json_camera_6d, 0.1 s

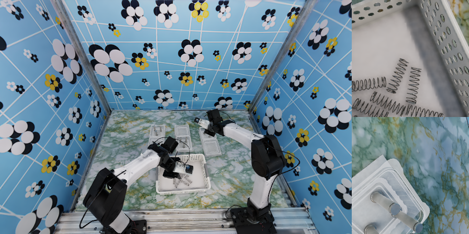R 218 67 968, -2 6 100, 42 -91 6, 15. L 21 300 761, 51 67 55, -31 73 -61, 31. Camera 878, 1 -66 -75
{"right": {"position": [0.218, 0.067, 0.968], "rotation": [-0.908, -0.419, 0.003, 0.418, -0.906, 0.064], "gripper": 0.015}, "left": {"position": [0.021, 0.300, 0.761], "rotation": [0.806, -0.141, -0.575, -0.306, 0.732, -0.609], "gripper": 0.031}}

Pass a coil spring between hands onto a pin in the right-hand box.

{"right": {"position": [0.215, 0.064, 0.977], "rotation": [-0.910, -0.413, -0.023, 0.412, -0.910, 0.052], "gripper": 0.000}, "left": {"position": [0.016, 0.310, 0.778], "rotation": [0.819, -0.033, -0.573, -0.381, 0.715, -0.586], "gripper": 0.030}}
